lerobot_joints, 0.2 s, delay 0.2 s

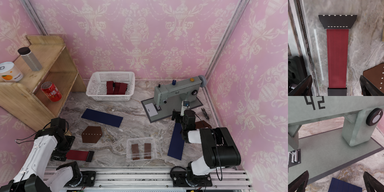R joints 3 87 20 42 5 3, 376 -301 93, 91 -4 -42, -5 -100 0, 95. L joints 16 56 35 -65 -11 -68, 122 376 82, 2 20 -98, 100 -9 0, 82. Camera -128 -55 867, 63 0 -77, 0 -100 0
{"right_j1.pos": 3.0, "right_j2.pos": 87.4, "right_j3.pos": 20.4, "right_j4.pos": 41.8, "right_j5.pos": 4.9, "right_j6.pos": 2.8, "right_grip.pos": 100, "left_j1.pos": 16.3, "left_j2.pos": 56.5, "left_j3.pos": 34.8, "left_j4.pos": -64.8, "left_j5.pos": -11.4, "left_j6.pos": -67.9, "left_grip.pos": 86}

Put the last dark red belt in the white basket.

{"right_j1.pos": 3.0, "right_j2.pos": 87.4, "right_j3.pos": 20.4, "right_j4.pos": 41.8, "right_j5.pos": 4.9, "right_j6.pos": 2.8, "right_grip.pos": 100, "left_j1.pos": 13.5, "left_j2.pos": 59.0, "left_j3.pos": 27.1, "left_j4.pos": -54.9, "left_j5.pos": -11.4, "left_j6.pos": -70.7, "left_grip.pos": 86}
